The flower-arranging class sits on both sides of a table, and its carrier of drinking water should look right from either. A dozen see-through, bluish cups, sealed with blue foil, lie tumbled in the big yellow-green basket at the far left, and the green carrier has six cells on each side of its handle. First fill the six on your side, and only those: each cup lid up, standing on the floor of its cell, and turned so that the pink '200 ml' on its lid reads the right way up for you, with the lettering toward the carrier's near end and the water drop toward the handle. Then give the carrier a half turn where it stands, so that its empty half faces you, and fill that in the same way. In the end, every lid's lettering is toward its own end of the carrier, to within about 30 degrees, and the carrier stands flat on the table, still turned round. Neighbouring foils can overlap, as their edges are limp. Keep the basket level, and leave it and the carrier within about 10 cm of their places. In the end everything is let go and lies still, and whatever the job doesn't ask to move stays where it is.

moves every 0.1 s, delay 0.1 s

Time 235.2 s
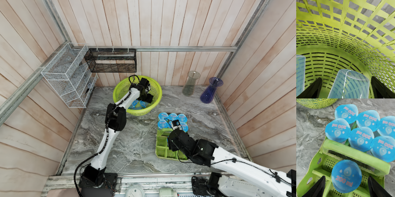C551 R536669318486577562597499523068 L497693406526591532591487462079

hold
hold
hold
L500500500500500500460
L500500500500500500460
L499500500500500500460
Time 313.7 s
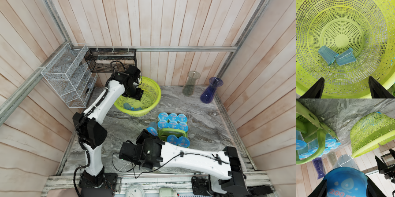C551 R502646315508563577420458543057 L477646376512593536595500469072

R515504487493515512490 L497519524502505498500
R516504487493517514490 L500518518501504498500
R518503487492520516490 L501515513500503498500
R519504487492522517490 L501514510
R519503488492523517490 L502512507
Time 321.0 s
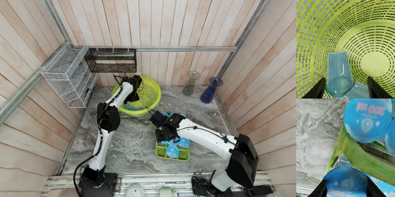C551 R522675319496598517598500522057 L463679390478596518589512544067

R498515502 L492510503500497503500
R497513502 L492510502500498503500
R497510502 L492508501499498503500
R498509502 L493506501500498503500
R498509501 L493503502500498503500
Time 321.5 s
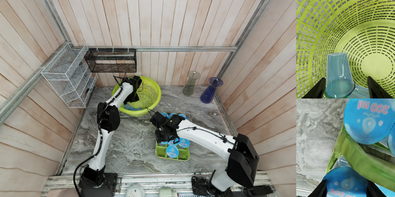C551 R521677319496598517598500522057 L463681390478596517589512545067

R498509501 L494503502500498503500
R499509501 L494503501500498503500
R499508500 L496502502
R500505500 L498500501
hold
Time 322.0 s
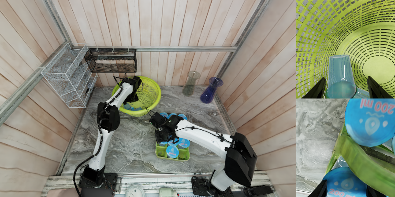C551 R521679319497599516597499523057 L461682391476595517588514546067

hold
hold
hold
hold
hold
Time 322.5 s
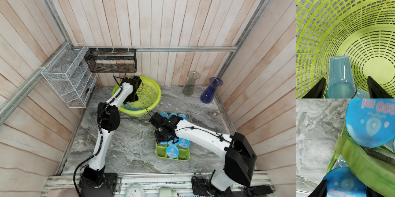C551 R521679319497599517597499524057 L461681391475595518587514547067

hold
hold
hold
R500500500500501499514 L500502500
R500500500500501499512 L499504501
R500500500500501500511 L497509501
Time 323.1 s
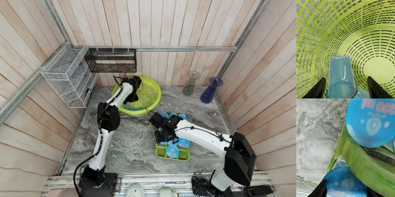C551 R521679319496599517597500524062 L461681391475595518587514547067

L494514502
R501495499 L493517501
R501490498 L494513503
R501481497 L498506506502501498500
R500474498 L502501507503502498500
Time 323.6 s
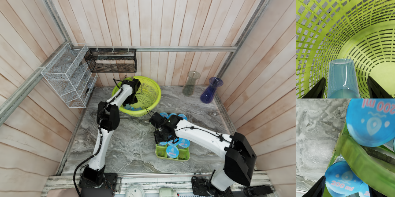C551 R521679319497599516597499524067 L459688390474595515587516547067

R499474499 L503499506503502498500
R500475498 L505502504
R501478496 L505506503
R501481496 L505506502
R500485497 L505509501
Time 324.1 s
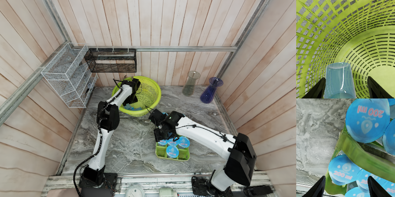C551 R521673319498599515597499523067 L459688392475595518587514548067

R500488497 L505512500
R499489498 L506514500
R498488499503500502500 L506515500
R497489500503500502500 L505517500
R498491501 L506519500
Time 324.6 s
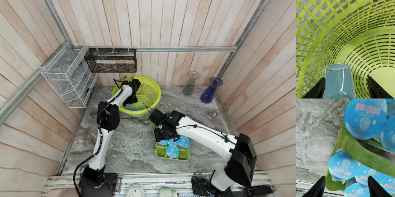C551 R521671318498599515597498523067 L459689393474595518587515548067

R499496501 L506518500
L507516500
L508513500499502498500
L508511500499502497500
L508510500499502497500
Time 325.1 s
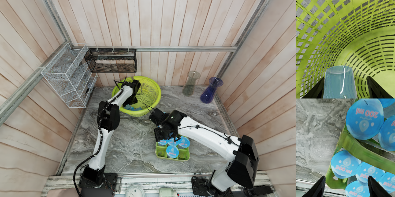C551 R521669318497599517597499522067 L458691393473595517586516548067

L508510500499501497500
L507508500
L507505499
L506501499
L505499499
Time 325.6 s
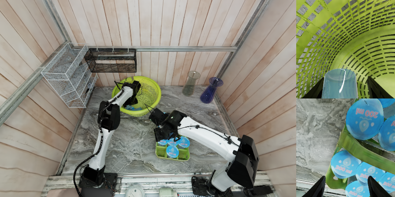C551 R521669318497599517597499523067 L459694393474595517587515547067

L504499498
L503499498
L501498498
L500498499
L499498499
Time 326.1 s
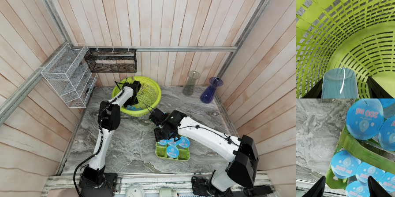C551 R521669318497599517597499523067 L460694393476595517587514547067

L497498499
L497498500
L497498500
L498498500
L498498501
L498498501
L498498501
L498498501
L498498501
L498498501
L498498501500500501460
L498498501500500501460
L500499501501500500460
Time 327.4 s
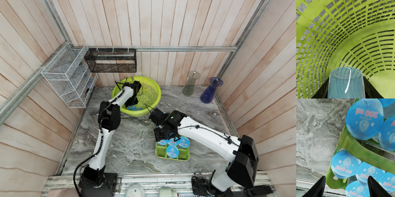C551 R521669318497599517597499522067 L460694393475596516587514547047

L500499501501500500460
L499499501501500500460
L499499500500500500460
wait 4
R499498500502499500500 L499495501
R498495499504498500500 L498491501499500501490
R495487500509496500500 L496480501497500501490
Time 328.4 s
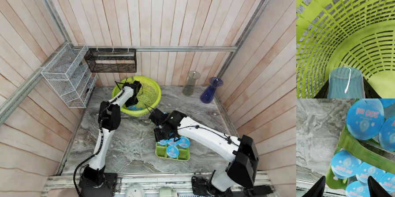C551 R521669318497598517597499523067 L460694393475596517587514547045

R493478502515494501500 L495471500496501501490
R491467507521492503507 L496463492495500499490
R490460512524491504507 L496460483493500497490
R489456519527490505508 L503457478495499491490
R488456523527490505500 L511455479497498486490
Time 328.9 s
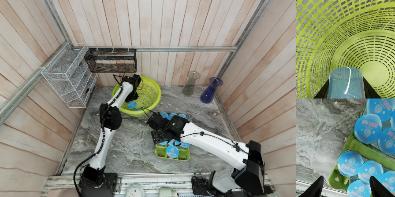C551 R517662318493594534595496532075 L462680394479596519588510547045

R487455527528490504506 L519451476499498482490
R486452531529491505500 L527435479504497477490
R485448535530491505505 L533426478507497474490
R484444538530491505500 L537421476509496472490
R484441542531492505506 L541424471507497471490
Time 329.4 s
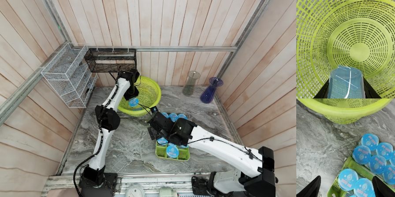C551 R511650327482579558590490542083 L469665388498598518586492550045

R484437546531493505500 L546431467504498471490
R485435547531494506505 L550441465501498471490
R487434547530495506500 L551449462497498471490
R490444538524496506500 L543458465496498476490
R492455528518498505500 L534465472497499480490
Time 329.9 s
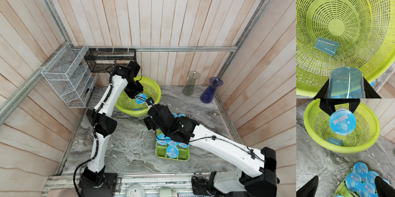C551 R506636340473559576586479547091 L484645376526594521578466553045

R494465520513499505500 L525472479498499484490
R496472515510500504500 L519478484499499487490
R497475514509500504500 L517478488500499489490
R498476513508501504500 L516477490502500490490
R499478512507501504500 L515476491502501490490
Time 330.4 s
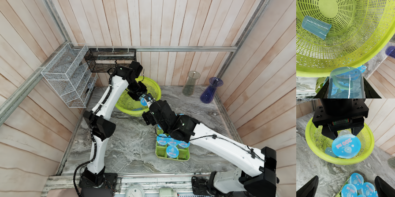C551 R504630344470551581585475547091 L491642370537592516572461557045

R500480511506501504500 L514476490502501490490
R500480510505502505500 L512477490502501491490
R500481509505502505500 L512477489502501491490
R500481509505502505500 L511478491503501492490
R500483508504501504500 L509479493503501493490
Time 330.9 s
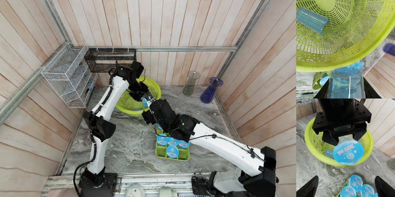C551 R503629345470549582585475546091 L494640368541590514570459558045

R500488505503501503500 L507480495503501494490
R499494502 L506481496504501494490
L506480496504501494490
R499502499 L506481496504502494490
R500502499 L506482497503502495490
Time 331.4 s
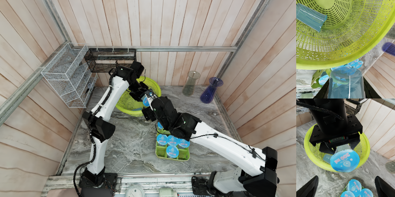C551 R503624347469545584587476544091 L495639367542589515569458558045

R500502499 L504487498503501496490
L503493499
hold
L500503501
L500504502
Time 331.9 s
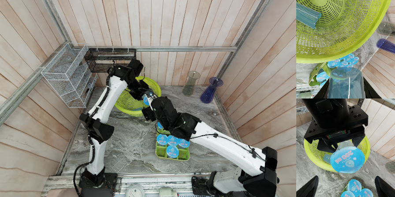C551 R503624347469545584587476544091 L496634366546587517568452556045

L500504502
L500504502
L500504501
L499504501
L499503501
hold
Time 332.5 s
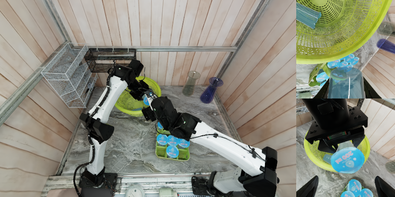C551 R503624347469545584587476544091 L496635366546587517568453556045

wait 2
R500502502500499499500
R499502504500498498500
R497503508500496496500
R495503513501494495500
R492503517501493495500
R489499517502492497500
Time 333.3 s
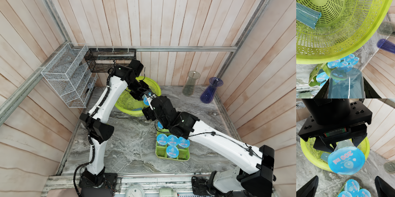C551 R504627349471547583584472546091 L496635366546587517568453556045

R488494515503492499500
R488493513503493500500
R489492511502495501500
R489492510502496502500 L500502500
R490493510502496502500 L500502500
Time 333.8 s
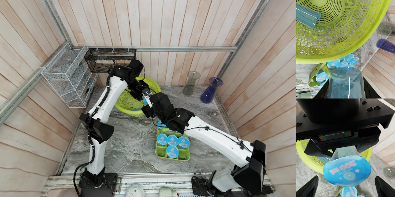C551 R502630355469548582580467550091 L497635366546587518568452556045

R492494507502497503500 L500502500
R492494507502497503500 L500502500
R492493507502497503500 L500502500
R493493506502497503500
R493493505502498503500
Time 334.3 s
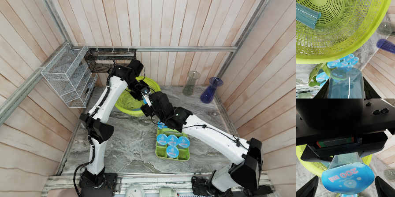C551 R501631357468548582580467550091 L496635366546587517568453556045

R494491503502498503500
R494491503502498503500
R494491503501498503500
R494491502501498503500
R495492502501498503500
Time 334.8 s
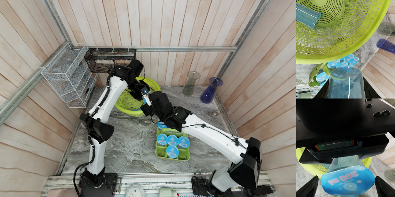C551 R500630357467547582580467551091 L496635366546587517568453556045

R497496501
R499498501
hold
hold
hold
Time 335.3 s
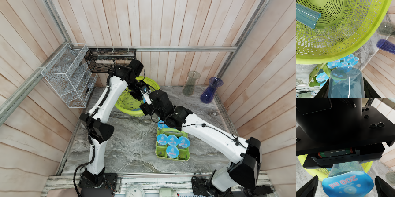C551 R499629358465546582580469552091 L496635366546587517568453556045

hold
hold
R500500500500500499460
R500500500500500499460
R500501500500500499460
R500501499500500500460
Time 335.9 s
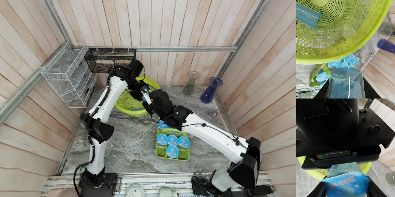C551 R500628358465546582580469551057 L496635366546587517568453556045

R499502499500500500460
R500502499500500500460
R500502499500500500460
L500500500500500500532
L500500500500500500532
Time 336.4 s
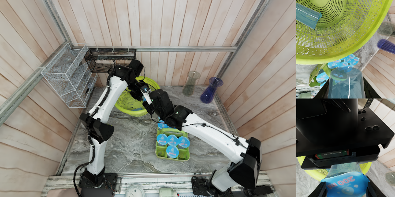C551 R500628358465546582580469551056 L496635366546587517568453556046

L500500500500500500528
hold
hold
hold
R500497500 L498500503
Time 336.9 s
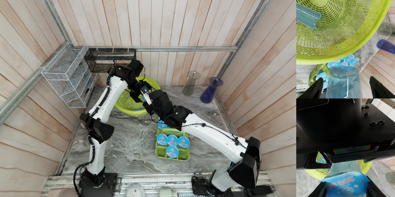C551 R500630358466547581580468552056 L496635366546587517568453556075

R500497500 L496501507
R501498497500499499490 L488498514502502500500
R501499495499498497490 L479495519505505501500
R504503487498494492490 L467490520510508502500
R506506479496491487490 L460487518513512504500
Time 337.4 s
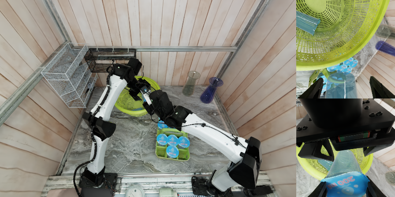C551 R500630358466547581579467552056 L493635372546586520568451554075

R505505480496492489490 L472490508510511504500
R507504473495489487490 L473484507514515505500
R509503468494486485490 L472483507516517506500
R511505462493483482490 L468485509518520509500
R512507459492481480490 L464487511519521511500
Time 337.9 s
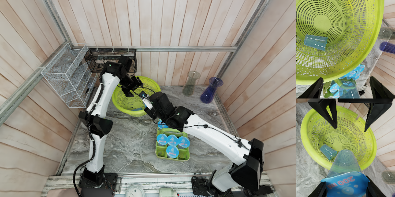C551 R502634352466557575567459562056 L482635377543587524578451538075

R512509458491480480490 L468492510519522513500
R513511457491480479490 L473496508518523515500
R513511458491479480490 L480500508518523516500
R513508458491478480490 L483502509518523517500
R513507459491478481490 L488506508517523517500
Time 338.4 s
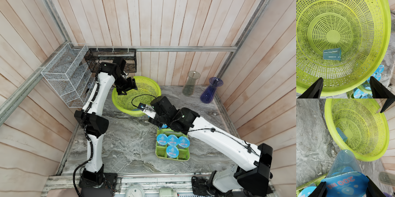C551 R505639340466572561540452578056 L472640380535590525592461511075

R513506459491478482490 L491506509517522517500
R513504460491477483490 L497508508518522517495
R513502461491477484490 L503509508518522518495
R513502462491477484490 L509507506518521517500
R513504462491476484490 L511504508519520515500
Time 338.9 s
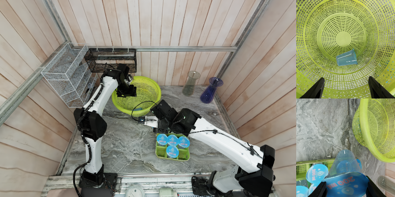C551 R509645329470584545508455589056 L470652381522594525597482484071

R513507463490476484490 L507498508517515511500
R513510464489476483490 L504492509515511508500
R513511465488476483490 L501483510513506504500
R513514467487476483490 L500480508511504502500
R514519467486476482490 L499480504508502501500
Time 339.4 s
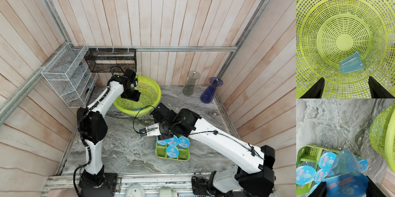C551 R512648319476592531477463590056 L473659382515594531594496467071

R515520468485476482490 L499480502507502500500
R515519469485477483490 L499482501506501500500
R515516471485479484490 L499482501506501500500
R515512473487482486490 L500484500505501500500
R514509475488484488490 L500490500503501500500
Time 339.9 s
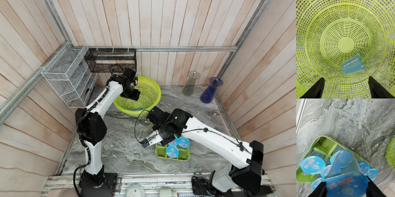C551 R514656313487598515450480584056 L473655383514593535594498466071

R514506477488487490490 L500497500
R514506479489489490490
R513506479489490490490 L500502501
R513504481490492492490 L500502501
R512503481490492492490 L500502501
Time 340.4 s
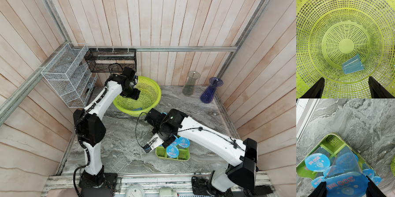C551 R516659310493599509438489578056 L473653383515592537594499465071

R513503480490492492490 L500502501
R513503482490494492490 L500502501
R512501483491495493490 L500502501
R512500483492497494490 L500502501
R511498484492498494490 L500502501
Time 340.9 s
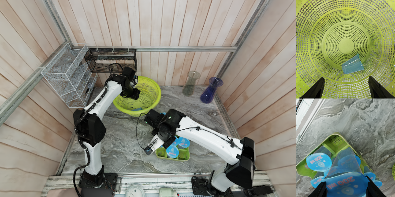C551 R516661309495600506433492574056 L473653383515592537594499465071

R511498484492498494490 L500502501
R511498484492498494490 L500502500
R511499485493498495490 L500503500
R510500487494499495490 L500503500
R509500491496500496490 L500503500
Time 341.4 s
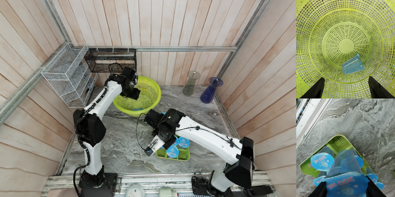C551 R517660307497600502432496573056 L473653383515592537594499465071

R506500494498500497490 L500502500
R504500497
hold
hold
hold
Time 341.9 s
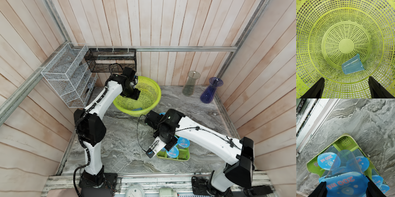C551 R519660305500600499431501573056 L473653383515592537594499465071

hold
L500502500500502501500
R500501500 L501503500499504501500
R499503499 L502508500497510503500
R499504498500500500490 L502512500496515504500
R499508497 L503517498495520504500
R499511497 L503520496493524504500
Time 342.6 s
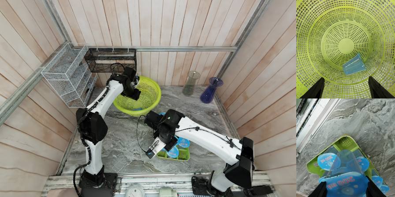C551 R519661305500600499431501572056 L474655383514593534590502457071

R499514498500500500490 L502520496493526504500
R498515499 L502519497493528503500
R497514500 L502519494493529502495
R496514500 L503518492493529501495
R495511499 L503518491493529500500
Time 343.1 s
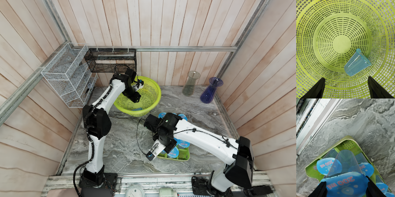C551 R519666304502600498430503572056 L475663384518596522573502432068

R495510499 L503518491493529499500
R495511499 L503519491493529498500
R496511500 L502519490493529497500
R498515500 L502519488493530496500
R499517501 L502518488493530495500
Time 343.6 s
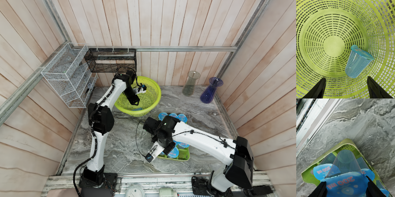C551 R518670303501600498430502571056 L475670383522597509547497412066

R499522501 L503517487493529494500
R498524502 L503515488494526493500
R497519503 L503511487494520494500
R497518503 L503509488495515494500
R498517503 L504508489496512494500
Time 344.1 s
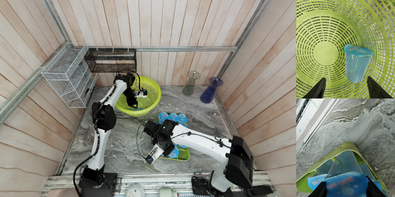C551 R518676303501600498430502571056 L476676382526596498518493402066

R499518502 L503508490496509495500
R499516502 L502510490495507496500
R499514502 L502512491495505496500
R499513502 L503514492495503497500
R500512501 L503516492494502497500
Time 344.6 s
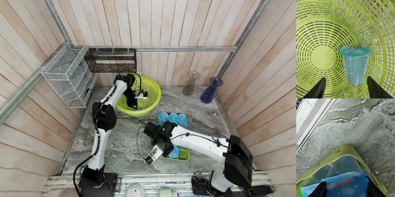C551 R518680303500600499430501572056 L477678381528596495508493401066

R500510501 L504513493495501497500
R501509501 L504512492495501497500
R501507500 L504510492495501497500
R502507500 L504508492496501497500
R502507500 L504506493496501497500
